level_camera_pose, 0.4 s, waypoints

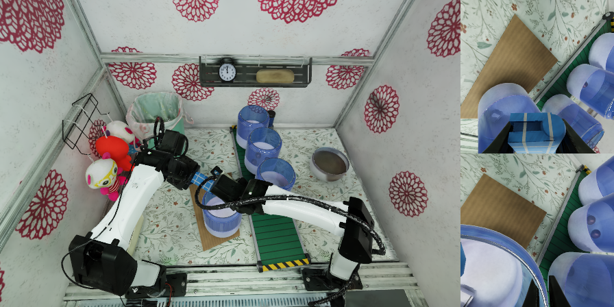R 35 701 395, -8 74 67, 71 -43 56, 9. L -116 658 417, 31 88 36, 49 -48 73, 45. Camera 888, 2 78 62, 100 -2 0
R509675349492574567571457556009 L471665354531588536549452573045

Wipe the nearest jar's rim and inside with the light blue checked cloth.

R508677349491574566572459556000 L468666329521590539532456584000
